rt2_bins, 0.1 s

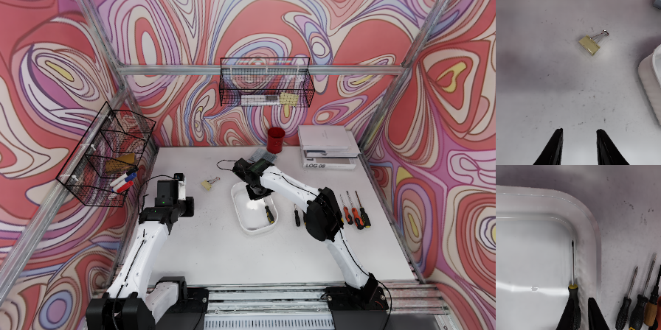R 381 -2 92, 31 -21 -93, 23 -93 28, 13. L 296 296 164, 63 -1 -78, -1 -100 1, 31. Camera -129 68 898, 64 -1 -77, -1 -100 0

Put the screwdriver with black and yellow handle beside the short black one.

0 128 126 122 128 128 128 222 128 128 128 128 128 128 171
